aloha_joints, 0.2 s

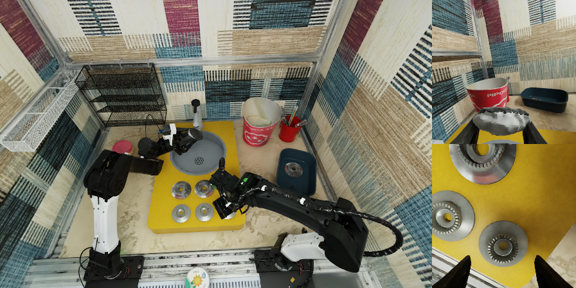R joints 52 71 52 -54 6 19, 172 -114 111, 24 16 -96, 51 -86 -1, 71. L joints -19 124 66 87 56 -14, 425 9 237, 20 -94 27, -96 -25 -16, 45. Camera -147 -75 853, 64 -1 -77, -4 -100 -2
[-0.335, 2.167, 1.153, 1.522, 0.975, -0.246, 0.49, 0.902, 1.243, 0.905, -0.942, 0.099, 0.339, 0.77]

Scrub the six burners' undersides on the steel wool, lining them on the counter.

[-0.335, 2.167, 1.153, 1.522, 0.975, -0.246, 0.44, 0.916, 1.204, 0.960, -1.059, 0.120, 0.359, 0.77]
